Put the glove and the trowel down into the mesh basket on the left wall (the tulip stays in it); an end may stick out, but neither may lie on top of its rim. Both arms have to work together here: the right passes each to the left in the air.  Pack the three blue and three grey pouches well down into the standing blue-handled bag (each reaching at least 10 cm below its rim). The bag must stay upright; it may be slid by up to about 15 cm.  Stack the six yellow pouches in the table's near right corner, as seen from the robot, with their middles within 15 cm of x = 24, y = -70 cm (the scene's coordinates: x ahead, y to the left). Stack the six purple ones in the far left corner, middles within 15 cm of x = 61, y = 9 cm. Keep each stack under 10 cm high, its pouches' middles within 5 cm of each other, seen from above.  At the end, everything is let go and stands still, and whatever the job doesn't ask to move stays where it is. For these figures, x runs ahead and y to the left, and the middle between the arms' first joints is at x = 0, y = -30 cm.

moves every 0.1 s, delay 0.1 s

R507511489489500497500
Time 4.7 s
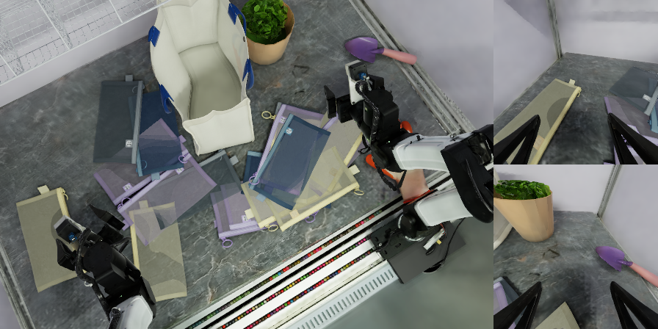C576 R558735366473541587594493532096 L404731277428535560565502576095

R514521477478500494500
R518514472475500495500
R519503474477501497500
R520500472478501497500
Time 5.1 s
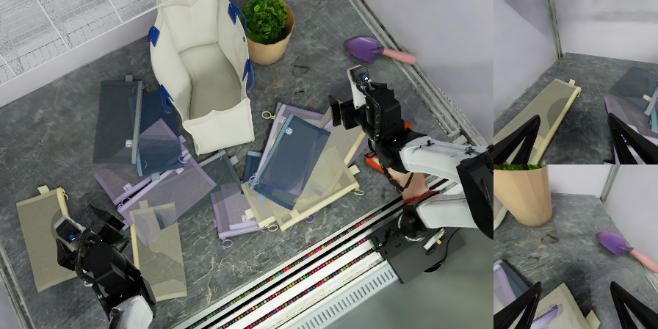C576 R561738361476555580594493533096 L404731277428535560565502576095

R521502468477501496500
R523504462476501495500
R524503460475501495500
R525503455474500494500
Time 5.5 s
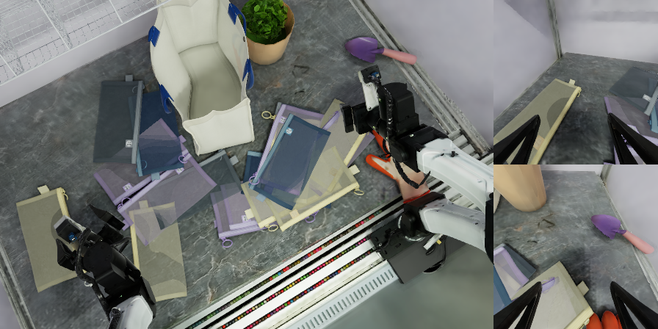C576 R568737353480570569595496532096 L404731277428535560565502576095

R526502452473499493500
R527501447471498493495
R528500443470497492495
R529499440470497492500
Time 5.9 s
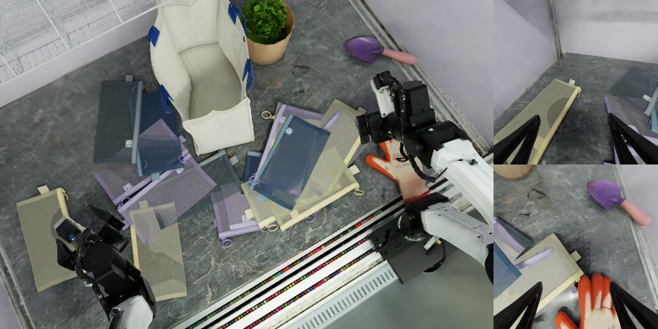C576 R576736342486585551595498531093 L404731277428535560565502576095

R529498437470497492500
R530498436470497492500
R530497438471497492500
R530497439471497492500
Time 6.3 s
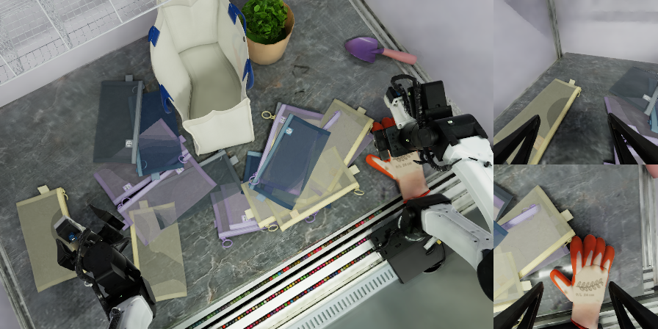C576 R586736327494596526595498530091 L404731277428535560565502576095

R530497440471496492500
R528497448474498493500
R526498455476500494500
R517497469483500496500
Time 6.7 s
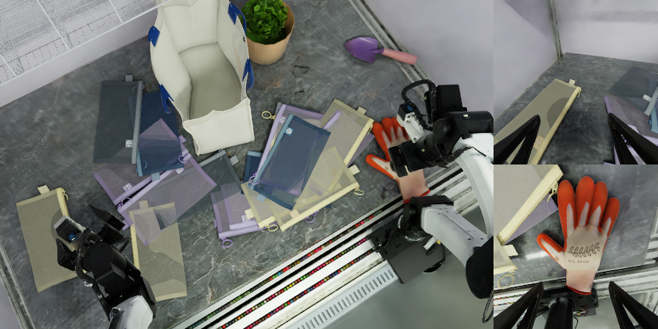C576 R595736314500600502596499529091 L404731277428535560565502576095

R509495480490498498500
R504494488495497499500
R503493491497498499500
R502493492497499499500
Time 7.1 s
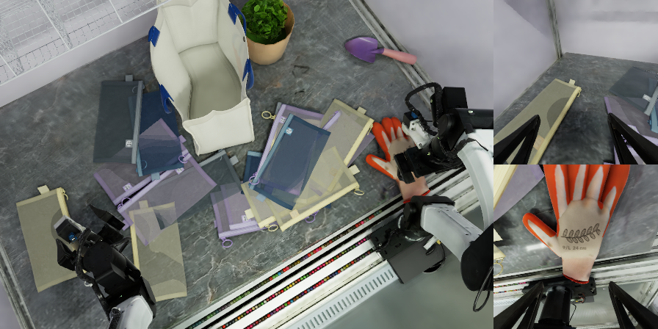C576 R598737309503600492596500528091 L404731277428535560565502576095

R501494493
R501495494
R501497495
R501498497
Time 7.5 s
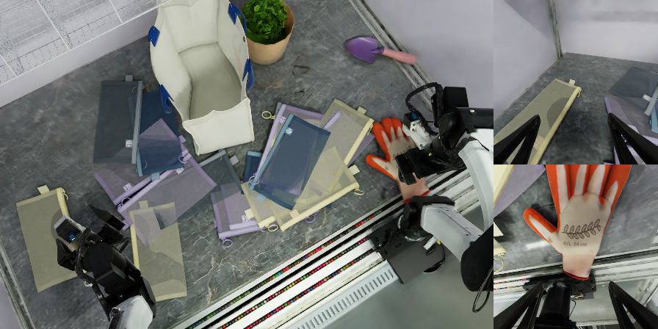C576 R598736308503599490596500529091 L404731277428535560565502576095

hold
hold
hold
hold
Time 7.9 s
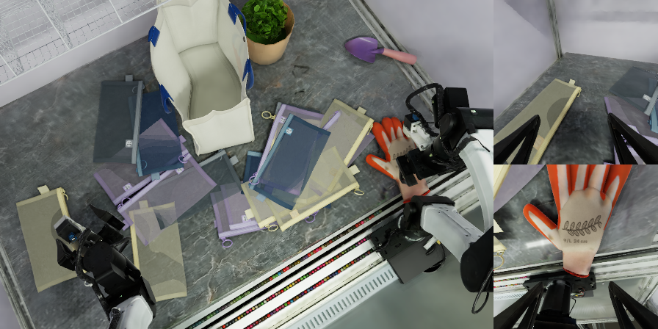C576 R598735307503599490596500529091 L404731277428535560565502576095

R504516513510503502500
R508531525520507503500
R508539520517507503500
R503538514511504502500
R498532507504500502500
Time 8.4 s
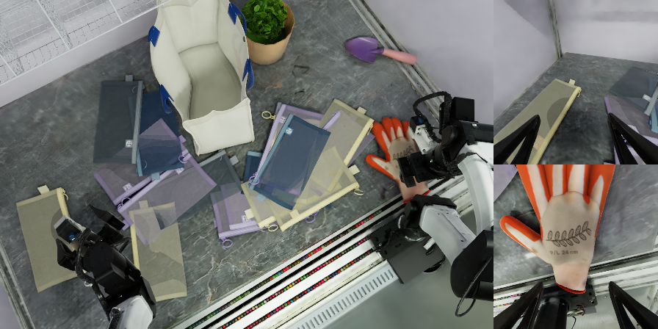C576 R602743309503600500598497522091 L404731277428535560565502576095

R495532499500500503500
R495523497499500503500
R495514500
R496507503502500502494
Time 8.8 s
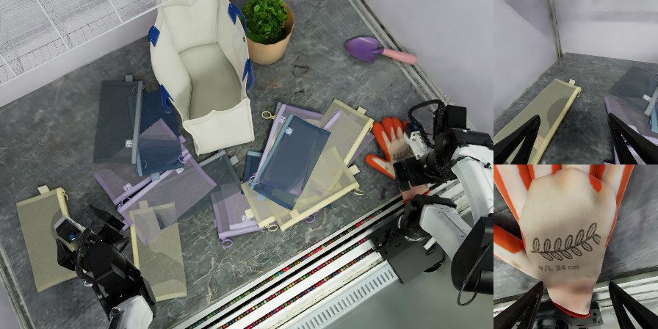C576 R602751308503600499598498522091 L404731277428535560565502576095

R496506502501500503494
R496506500501500503488
R495506499500500503488
R496505499500500502488
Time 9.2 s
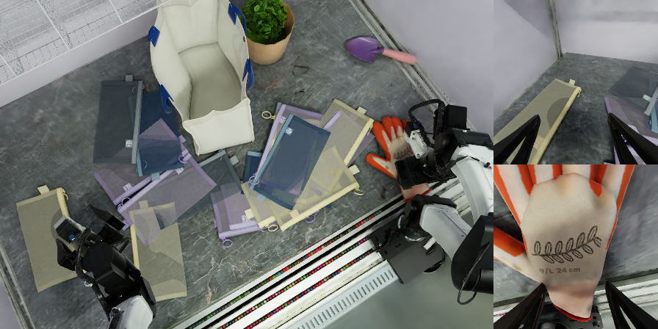C576 R601751309502600500598498521079 L404731277428535560565502576095

R497503500500500501488
R499502500500500501488
R499501500500500500488
R499501499500500500488
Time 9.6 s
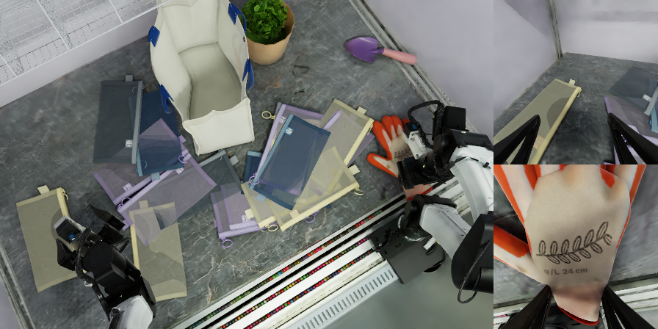C576 R601752309501600501598499521066 L404731277428535560565502576095

R500501499500500500494
R500501499499500500494
R500500499499500500494
R500500499499500500504
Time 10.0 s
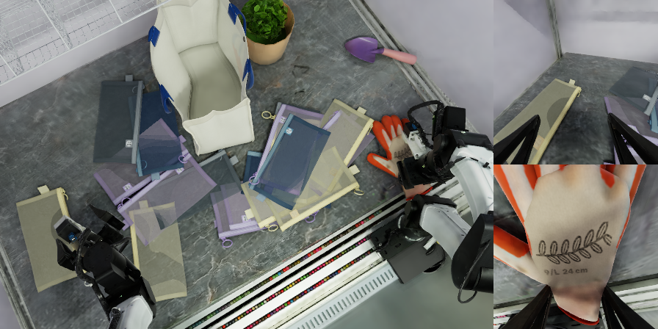C576 R601752309500600501598499521065 L404731277428535560565502576095

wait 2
R498484492496502501500 L523509503503505486500
R495467485492504501500 L546517505506511473500
R489455491493506502500 L561514506509514466492
R484451501497507502500 L566509507511514465492
R468460504497511503500 L565506506511513465492
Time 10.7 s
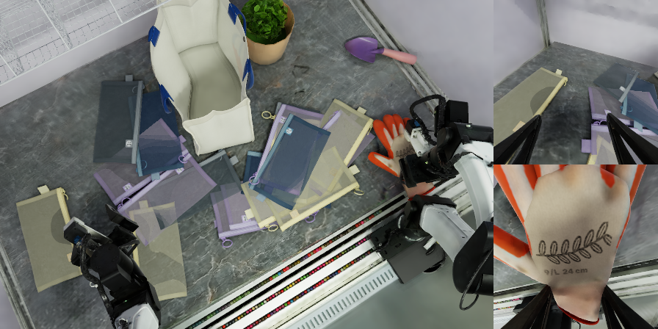C576 R599744308499600497598501520065 L415732279442543569570484569090

R454469503495515504500 L564506505511513464500
R443474500493520504500 L563502505511513465494
R440474500494525502500 L563498506511513465500
R437473500496529500500 L563492507512513466494
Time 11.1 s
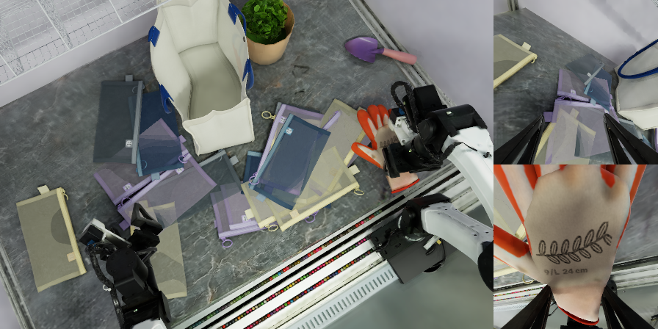C576 R584735310497600493599504516065 L434731281466548581568453556082

R434472500498531499500 L562488507512513466500
R433473498499533498500 L561486507512514466494
R434475497500533497500 L560484506513514467495
R435476494502533495500 L559481505513514467493
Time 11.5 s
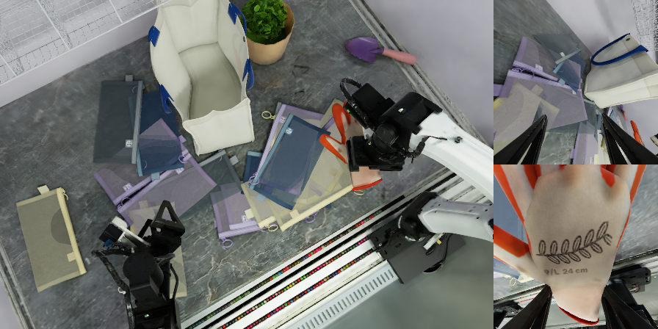C576 R562728309497599490600503499065 L452729284493544589556427540075

R437477493504533494500 L559474505515514467500
R437477491505532494500 L557467504516514467495
R439477491507531493500 L557464503517515466500
R437479490508528495500 L556463500515515466500
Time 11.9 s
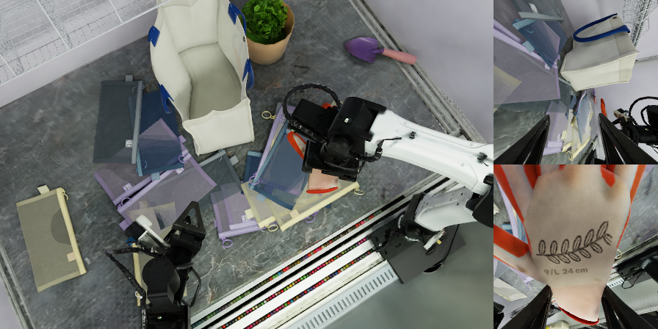C576 R538722304499600491597499476065 L470725284518533593534410525067

R434480489509524497500 L556461498514516465500
R459486495507518498500 L555455496514516465500
R484491502506513498500 L553453495514516464500
R505494507505510497500 L553466492507516468500
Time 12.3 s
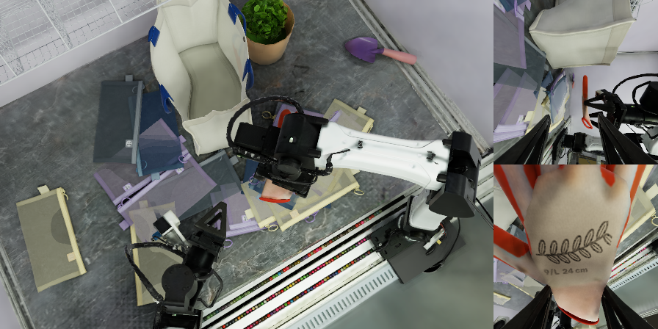C576 R517718298498600495592500460065 L488720283541517590506401515067

R507494509505507497500 L552478490502517471500
R506494509505504498500 L534482492502512480500
R505494509504503498500 L516482496503506487500
R503494508504502499500 L505478499506502492500
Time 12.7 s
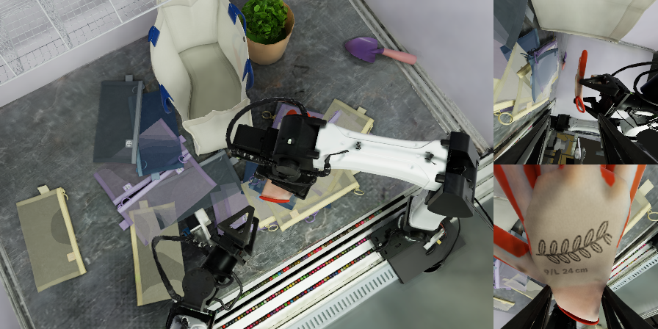C576 R518718299501600497589498455065 L503719281556508582485403519067

R501495506 L502481500506501495500
R501497503 L502484500506501497500
L502486500505501498500
L502489500504501498500
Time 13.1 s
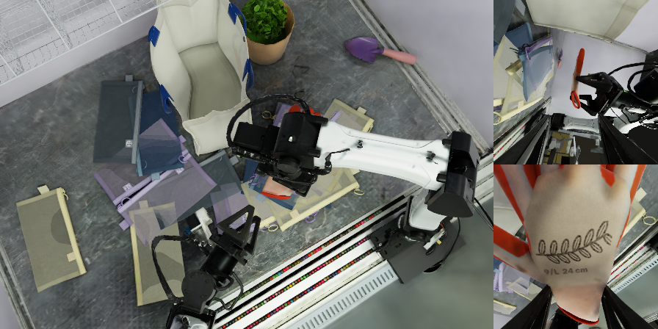C576 R519717300502600500589499454065 L503716281557503582481403517067

L502492500503501499500
L502495500
L502497500
R499499499 L501498501
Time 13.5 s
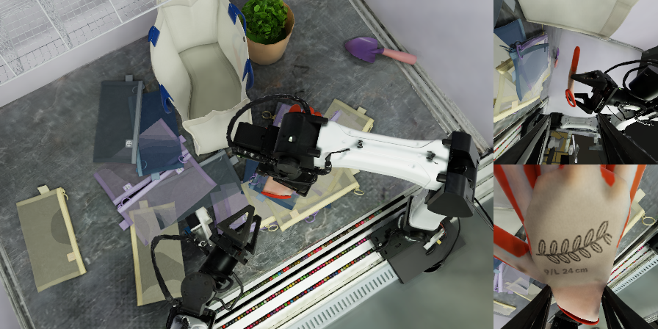C576 R519717300502600500589498454065 L503714281557500582480403514067

hold
hold
hold
hold
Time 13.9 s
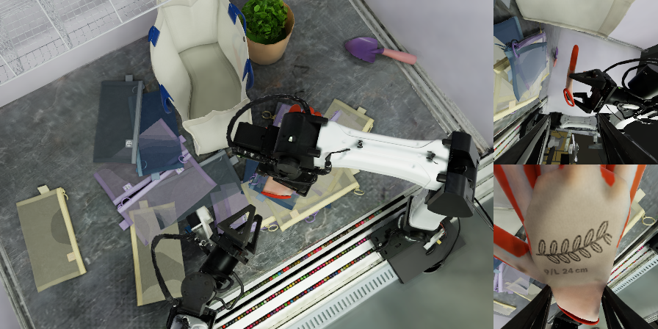C576 R519717300502600500589499454065 L504713281558500582480403514067

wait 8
L508502513499499500500
L516502527499498500500
L521504534
L520507532498498501500
L517506527
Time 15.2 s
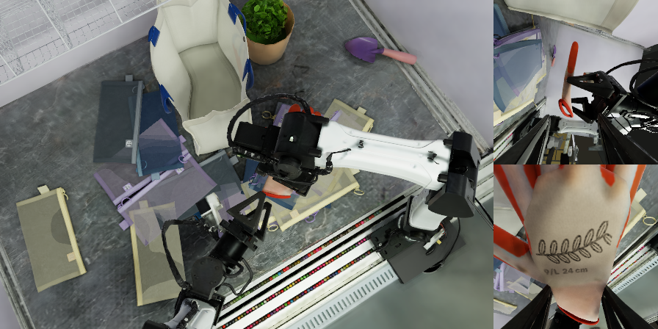C576 R518717300501600500589499454065 L509712289559498581480403513067

L517505525499499501500
L512506517
L505510508498499501500
L500511502497498501494
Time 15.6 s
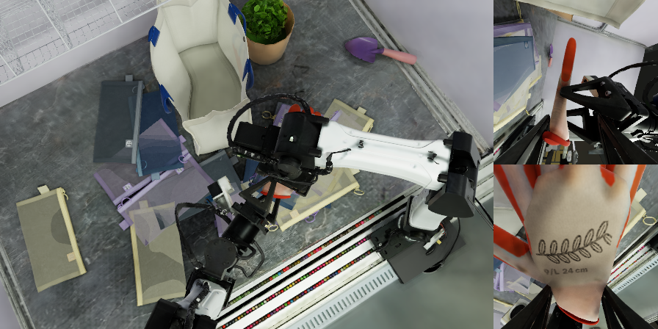C576 R518717300501600500589499454065 L515711296559497581479403512067

L499510500497498501494
L500510500497498501488
L500510500497499501488
L500510500497499501488
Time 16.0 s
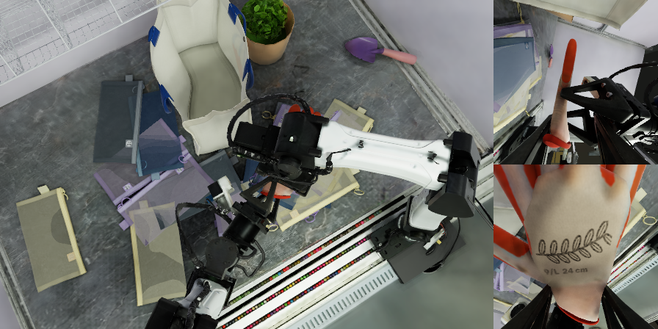C576 R518717300501600500589499454065 L515711296559497581479403512054

L499508500498499501488
L499505499499499501488
L500502499499500501488
L500502498500500500488
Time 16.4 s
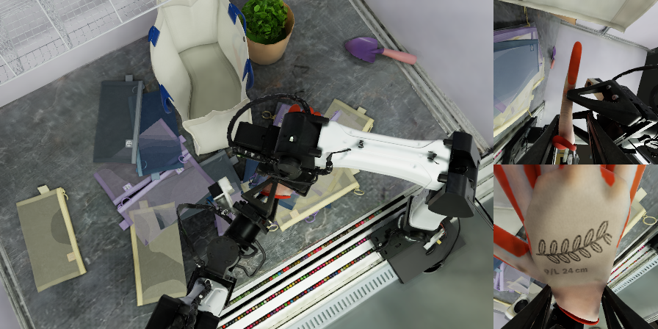C576 R518717300501600500589499454065 L515713297558499582480403514036

L500501499500500500488
L500499499501500500488
L500497499501500500488
L499495500502500500489
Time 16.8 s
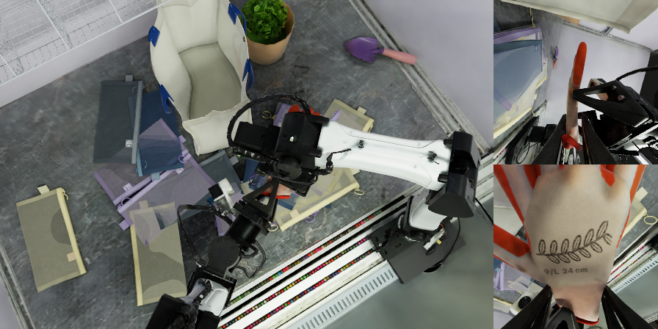C576 R518717300500600500589500454065 L515715296558502582481403516018

L499494500502500499491
L499494500502500499492
L499494500502500499493
L499494500502500499495
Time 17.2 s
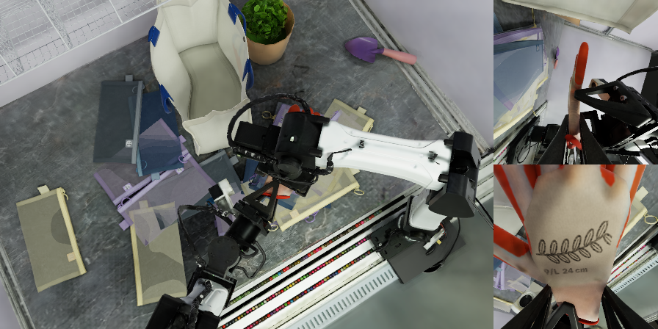C576 R518717300500600500589500454065 L515715296558502582481403516013

L499494500502500499504
L500494500
L500494500
L500494500
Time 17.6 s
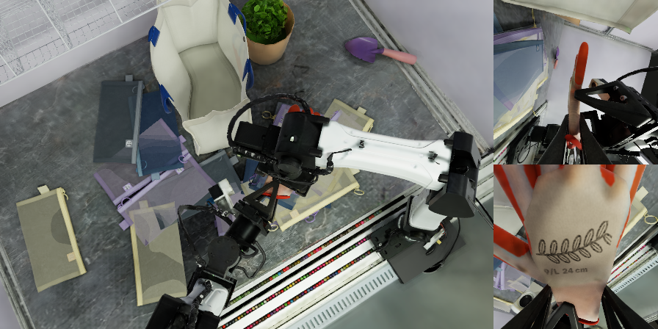C576 R518717300500600500589500454065 L515715296558502582481403516013

L500494500
L500494500
L500494500
L500495500
L500495500
L500495500
L500495500
L500495500
L500495500
L499495500
R501500500500500500529 L500495500
R501500501500500500529 L500495500
R501500500500500500518
L500510502496500502500
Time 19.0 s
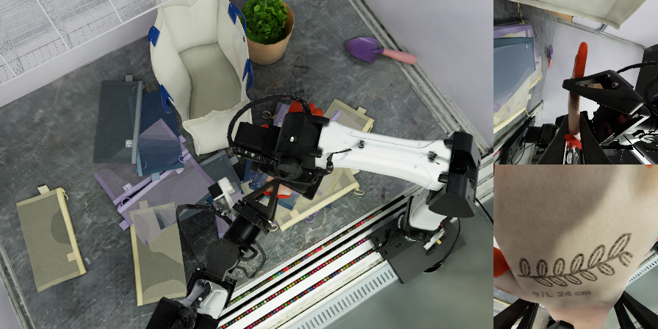C576 R519717300501600500589499454093 L515711296558496581479403511013

L500513502496500502500
L500513502496500502500
L501512501496500502500
L501512501496500502500
R500477499501499507500 L501512501496500502500
R500454499503498513500 L500512502496500502500
R509442503504496517500 L500511502496500502500
R516439508504494519500 L500508501497500501500
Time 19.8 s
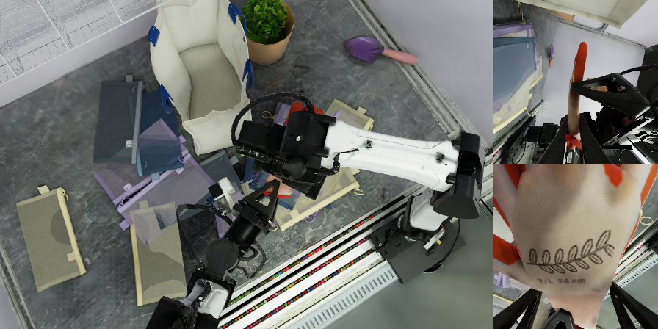C576 R520712300497600501589503454093 L515712296558498581479403512013

R532461520503492513500 L486502485499504500500
R542482528501491506500 L471498470501509500500
R541505540502480498494 L453499460500508500500
R535517547502468493494 L448493457502507499500
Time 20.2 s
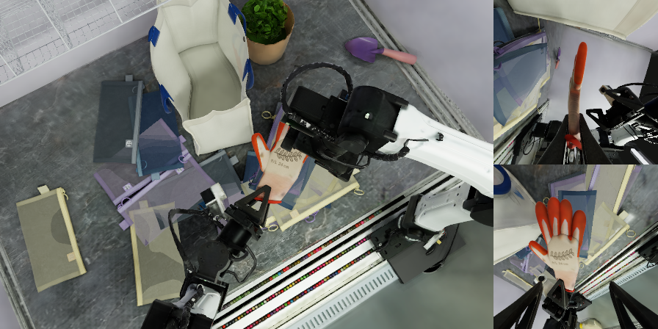C576 R532700309485599506588516456092 L508716292558503581481403518013

R530521553503459492488 L460485459505507501500
R528523557504453492490 L471484462506507503500
R528526558504451491488 L486477465509507506500
R527526561504450492492 L492476467511507509500
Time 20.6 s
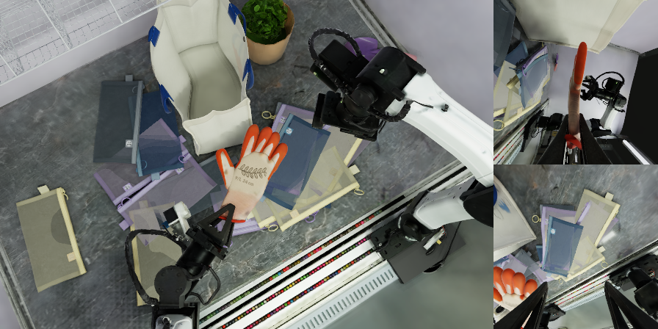C576 R547706326495600504598505483077 L491711282557499582481403512013

R528525565505450492489 L492476472511504513500
R529525568506451491492 L486478478511501515500
R530524569507451491489 L476478488509496517500
R530522570507451492492 L468476498507492518500
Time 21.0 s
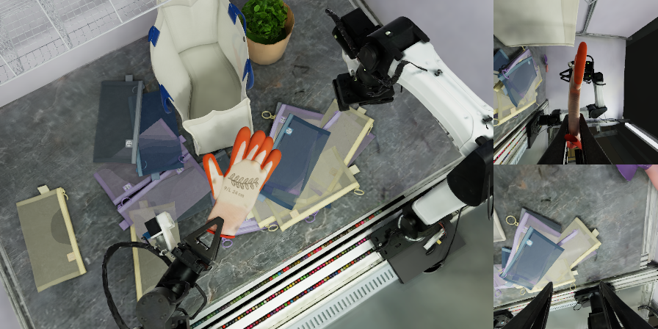C576 R559715343505600502597495523063 L486699275558492581493400495013

R530519573508452493490 L458467507506487520500
R531518575508453493493 L453461510506484521500
R531518576508453493495 L447460511504482521500
R532519576508453492500 L445462511502481520500
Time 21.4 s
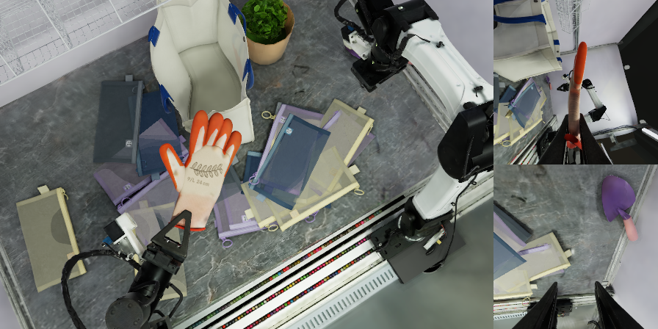C576 R572723361511599506580487559052 L470685278544493590514402486013

R532520576508453492500 L442464509500480520500
R533520576508453492500 L441465508499480520500
R534521571506456492500 L438466506498479521500
R535523566504459493500 L437467505497479521500
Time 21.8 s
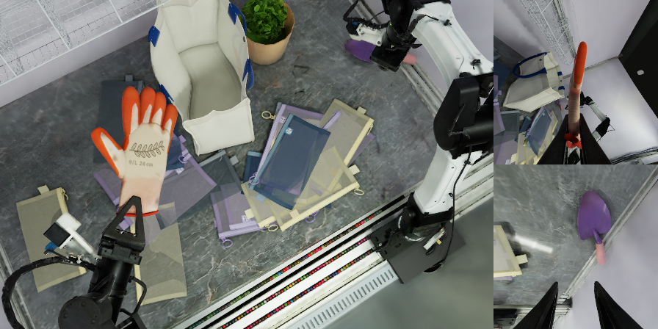C576 R586730379515598513549481585051 L450671281523497597536407489013

R521515547504470495500 L435467503497477521500
R508508532504480498500 L434465501497477522500
R496500520504488500500 L432465501495476523500
R491498517504492502500 L430466502494475524500
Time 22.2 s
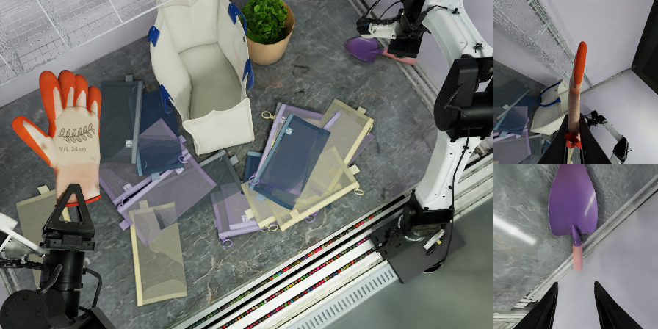C576 R595736390518597516526479594051 L428659283499502600555416502013

R491498516505495502500 L430467503493475525500
R492500514504496502500 L429469503492475525500
R492501512503497503500 L427472504490475524500
R494502508502498503500 L427473505488475523500
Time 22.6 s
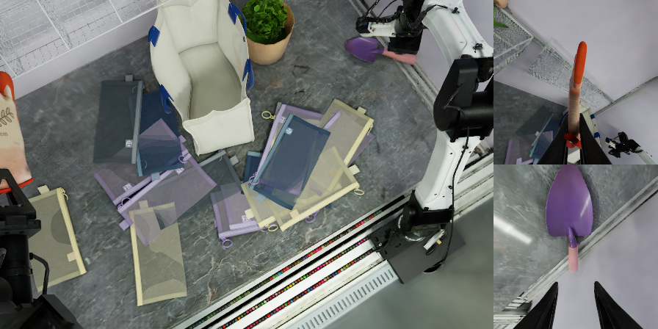C576 R595735392517596520521477595051 L406648286475505597569431521013

R496502504 L426477505487475522500
R498501501 L426480504485475521500
L425487503483476519500
L425492502482476517500
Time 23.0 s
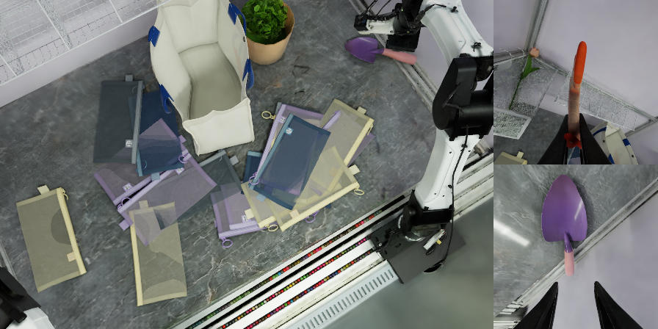C576 R593735394515596522520476595051 L383640291452508588574450545013

L436503501481481511500
L447513500481485506500
L468525499481491498500
L483533498482496491500
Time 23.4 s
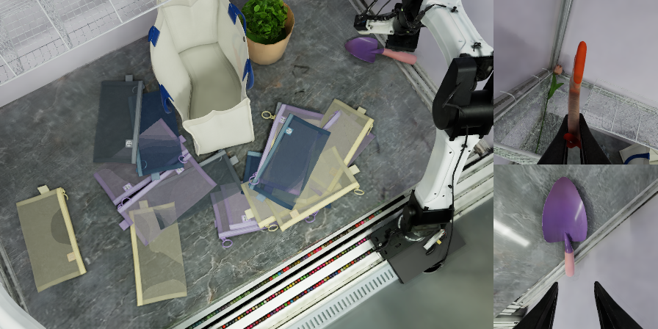C576 R593735394515597522520476595051 L363641295437516576569467564013

L493538497482498487500
L497539497482499486500
L494531501486500489500
L491523505489500492500
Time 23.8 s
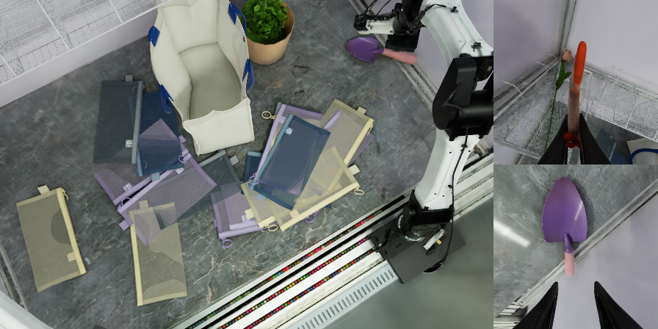C576 R593735394515597522520476595051 L359650296438534571564471571013

L494514504493500495500
L499509501495500497500
L503505498497500498522
L503499498498500500522
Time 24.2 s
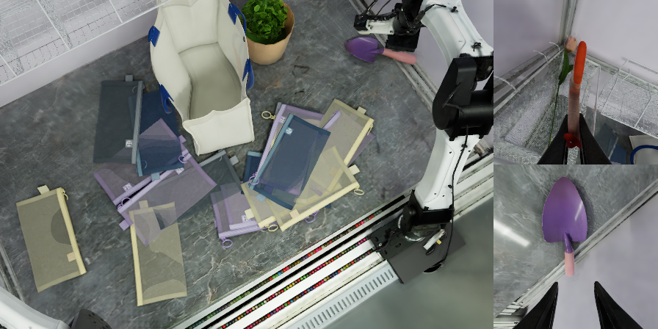C576 R593735394515597522520476595051 L356655297440543568562472573016

L502497499499501501515
L501497500
hold
L501502501
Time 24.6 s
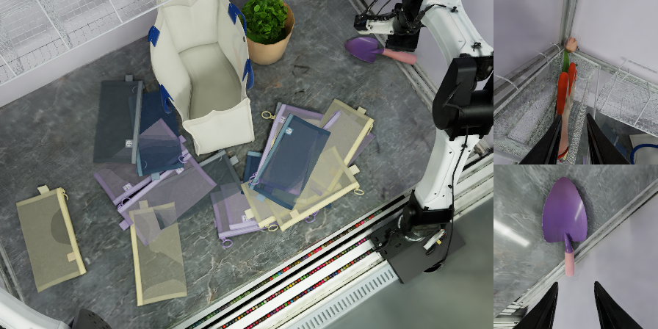C576 R593735394515597522520476595051 L357654297440542567563473573034

L500503501
L500503501
L500503501
L500502501
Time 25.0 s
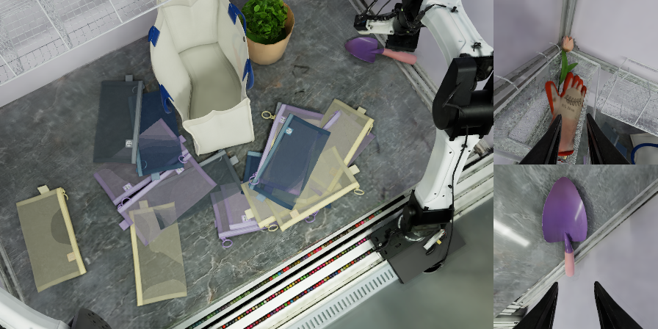C576 R593735394515597522520476595051 L357654297440543567563474573034

hold
hold
R498516507502499499494 L507489492501501503500
R497532515505498499494 L515478484501502506500
R498540512503498499493 L522466477500504516500
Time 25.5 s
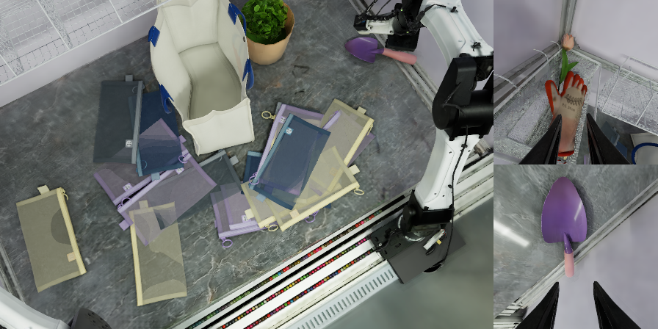C576 R593737394515596522520475595047 L357656296440544567563474573034

R498539508 L528451470501507526500
R499530504501499500500 L530458464499508529500
R499525500501499500500 L530467460498508529500
R499516501 L520473472499506522500
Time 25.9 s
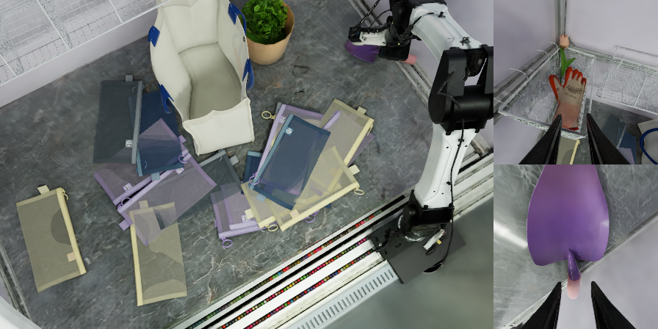C576 R593749394515597521519477595042 L365653288439540568570487570034

R499510501 L510476486501504515500
R498504503501499500494 L501476497503502511500
R498502503501499500494 L501483498503501507500
R498502502501499500488 L501486497503501505500
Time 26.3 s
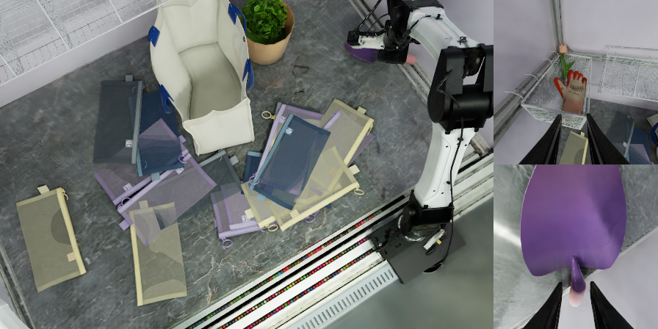C576 R593752394515597520519477595038 L369650283437534570574498567034

R499502502501499500488 L502488497503501504500
R499502501501499500488 L502490496502500503500
R499502500500499500488 L503491496
R499502499500500500488 L503491496
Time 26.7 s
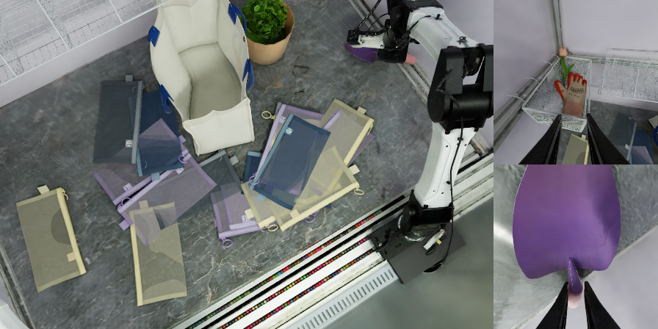C576 R593752395515596522519476595021 L368649284437532571574499567034

R499501499500500500489 L503493497
R499501499499500500490 L501497498
R499501499499500500494
R499501498499500500494 L499503501
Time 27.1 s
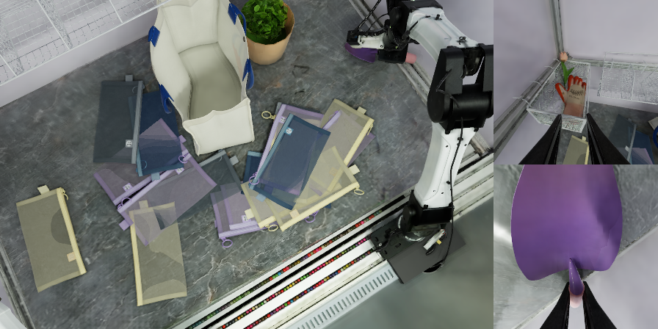C576 R593752395515596522519476595018 L369646283436529571574500567034

R499501498499500500494 L499503501
R499501499499500500504 L499503501
R500501499 L499503501
R500501499 L499503500
L499503501
L499503500
L499503500
L499503501
L499503501
L499503501
L499502501
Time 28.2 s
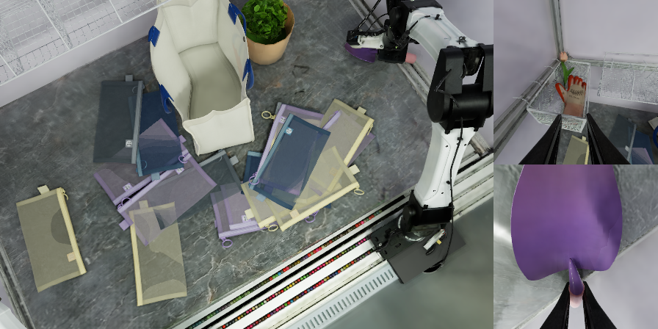C576 R593752395515596522518476595019 L369646283436529571574500567034

L499502501
hold
hold
hold
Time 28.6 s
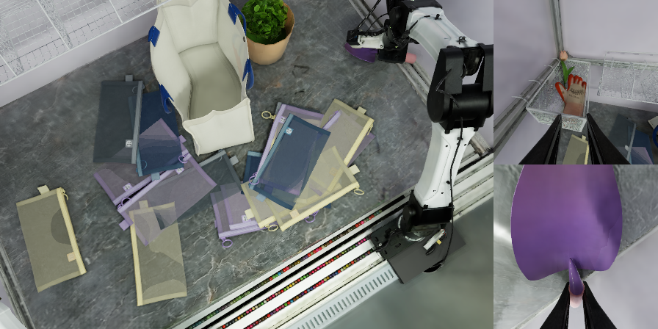C576 R593752395515596522518476595019 L369647283436530571574499567034

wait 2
L500498500
L500498500
R493488491498501500500 L520500505503507504500
R486476483496503499500 L539502511506514507500
